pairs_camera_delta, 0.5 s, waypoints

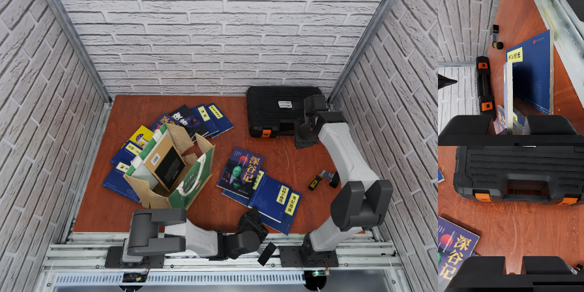R 300 6 902, -3 13 99, 100 -3 3, 0. L 130 234 872, 66 -34 67, -21 77 60, 7. Camera 928, 1 -54 -84

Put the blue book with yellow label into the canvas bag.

R: position x=+0 y=-1 z=+0 rotation rx=-0.1 ry=+0.0 rz=+0.0 | L: position x=+2 y=-15 z=-24 rotation rx=-0.2 ry=+1.7 rz=-0.9 grip=-7
